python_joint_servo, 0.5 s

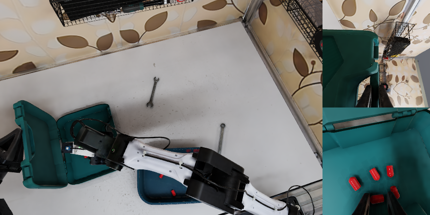R joints 52 142 110 -23 1 -23, 372 175 21, 36 46 -81, 92 -32 23, 27. L joints 22 102 38 68 65 -97, 406 310 214, 73 -68 5, 0 7 100, 14. Camera 159 -4 768, 35 -10 -93, -29 -96 0
right.servo_j([0.913, 2.474, 1.917, -0.398, 0.011, -0.398])
right.gripper.move(0.027)
left.servo_j([0.391, 1.786, 0.665, 1.189, 1.126, -1.698])
left.gripper.move(0.014)

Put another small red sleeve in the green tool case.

right.servo_j([0.927, 2.207, 1.870, -0.775, 0.042, -0.222])
left.gripper.move(0.000)
